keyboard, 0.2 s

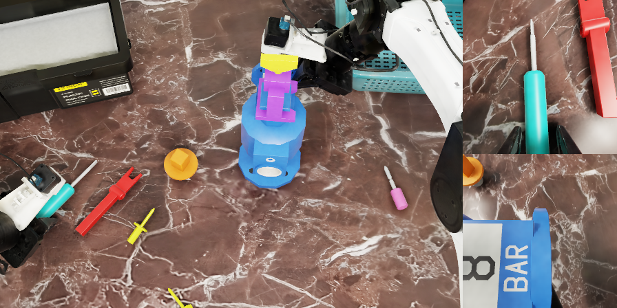R 92 759 463, -56 83 4, 10 2 100, 9. L -308 838 270, 28 82 50, 72 16 -67, 36. Camera 857, -1 91 41, 100 1 0

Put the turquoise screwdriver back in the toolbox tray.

R> x9 L> r1
